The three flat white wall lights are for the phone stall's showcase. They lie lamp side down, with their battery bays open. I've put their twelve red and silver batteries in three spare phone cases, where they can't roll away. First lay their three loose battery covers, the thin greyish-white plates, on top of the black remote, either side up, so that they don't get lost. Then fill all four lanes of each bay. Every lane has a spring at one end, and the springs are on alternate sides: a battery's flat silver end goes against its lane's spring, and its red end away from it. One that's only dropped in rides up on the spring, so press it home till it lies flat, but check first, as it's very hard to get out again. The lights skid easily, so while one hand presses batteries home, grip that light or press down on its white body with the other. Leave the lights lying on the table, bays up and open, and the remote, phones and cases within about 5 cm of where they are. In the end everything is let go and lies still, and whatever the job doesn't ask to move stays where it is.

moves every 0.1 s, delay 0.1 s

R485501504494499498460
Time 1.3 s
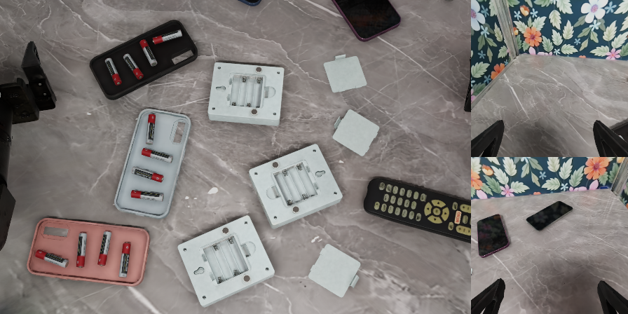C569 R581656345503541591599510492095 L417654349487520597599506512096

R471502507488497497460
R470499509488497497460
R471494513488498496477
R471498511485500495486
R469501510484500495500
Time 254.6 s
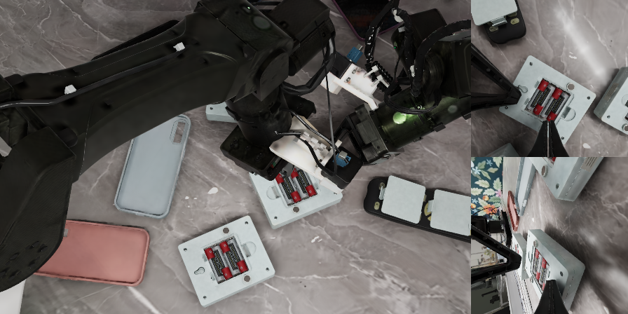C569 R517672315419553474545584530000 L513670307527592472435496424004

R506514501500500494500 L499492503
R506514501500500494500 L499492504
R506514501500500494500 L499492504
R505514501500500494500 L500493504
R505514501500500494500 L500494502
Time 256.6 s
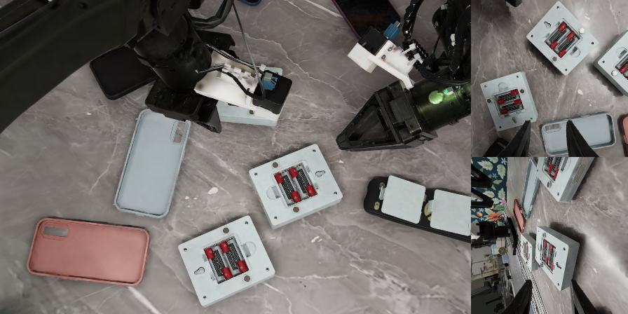C569 R527663319418553481549584525039 L492657322535592484457501410039

R526473520502513501500 L458504515498488502500
R522475518501511501500 L462504513498489502500
R517478516501509501500 L467505510498491501500
R512480512501507501500 L473505506497493501500
R509481510501505501500 L479506503497495501500
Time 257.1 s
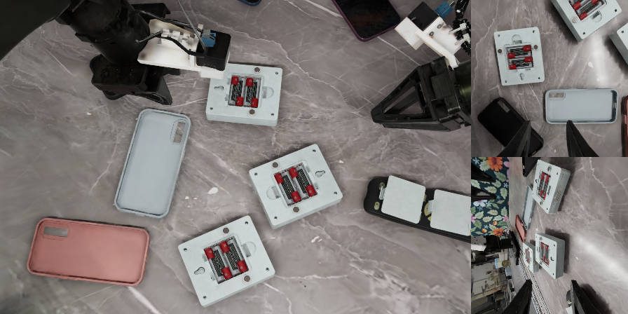C569 R536658326416554493552584518039 L477655331537592490473501404039

R507481508502505502500 L485507501497496501500
R504482508502503502500 L488506501497497501500
R502484506502503502500 L490506500497497501500
R501484505502502502500 L490505501498497500500
R501485505503502502500 L490505502498497500500
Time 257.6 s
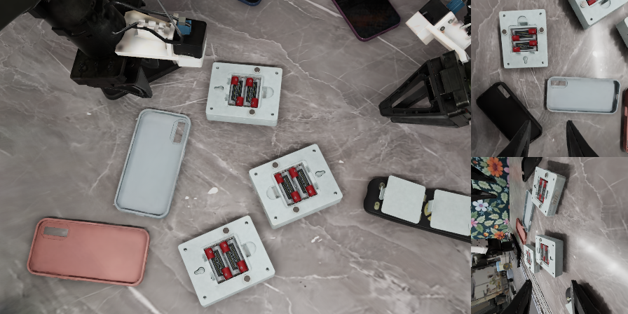C569 R538657327416554495552584516039 L471655333537592492479500402039

R501485505503502502500 L491505502498498500500
R500486504502502502500 L492505502498498500500
R499489503 L494505501
R499494501 L497505501
R499497500 L499505500
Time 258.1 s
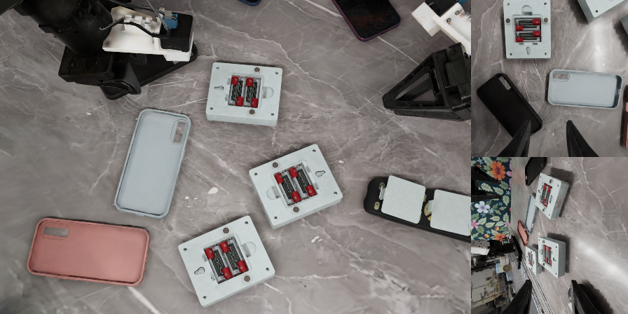C569 R539654328416554497553583517039 L467655335537593493482499402039

L500505500
L500505500
L500505500
L500505500
L500505500
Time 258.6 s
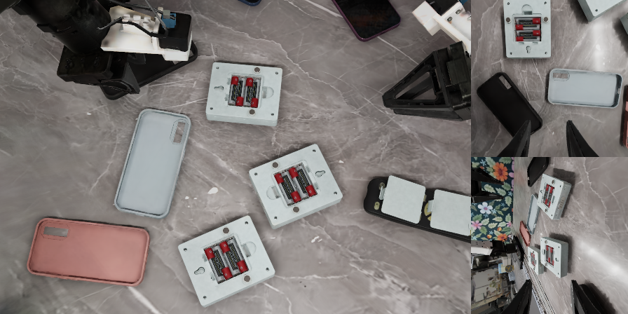C569 R539653328415552497551584516039 L467655335537593493482499402039

L501505499
L501505499
L501504500
L501503500
hold
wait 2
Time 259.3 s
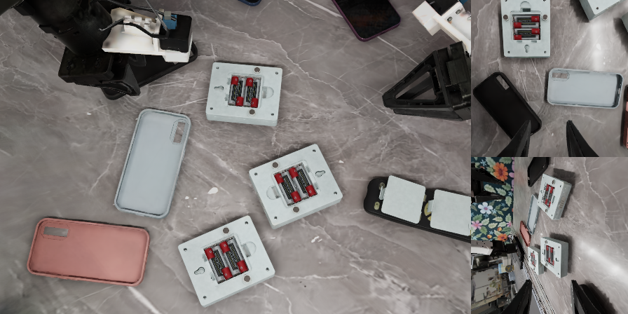C569 R539653328415552497551584516039 L467657335537593491482498402039

hold
hold
hold
hold
hold
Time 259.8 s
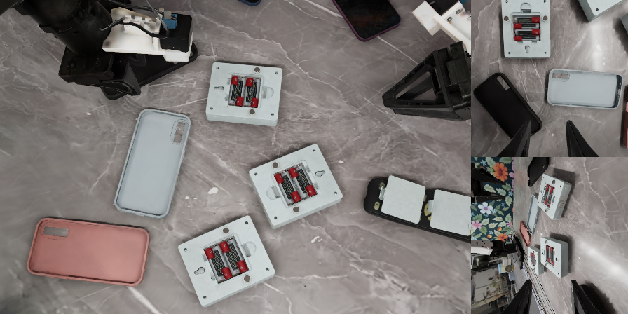C569 R539653328415552497551584516039 L467656335537592491482498402039

hold
hold
hold
hold
hold
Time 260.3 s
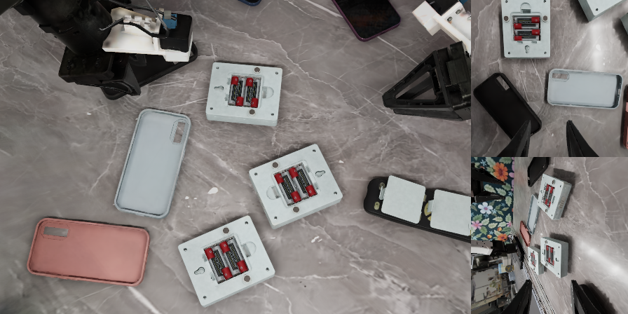C569 R539653328415552497551584516039 L467656335537592491482498402039

done
